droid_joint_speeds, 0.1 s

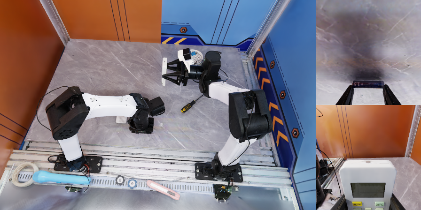R joints 14 100 56 44 -76 2, 346 -53 253, 0 100 -1, 100 0 -2, 52. L joints -58 104 65 -51 1 -58, 162 37 24, -1 -1 -100, 1 -100 1, 42. Camera -162 -40 842, 50 2 -86, 6 -100 1

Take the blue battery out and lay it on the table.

[0.00, 0.00, 0.00, 0.00, 0.00, 0.00, 0.88, 0.02, -0.02, -0.02, 0.02, 0.01, 0.02, 0.58]
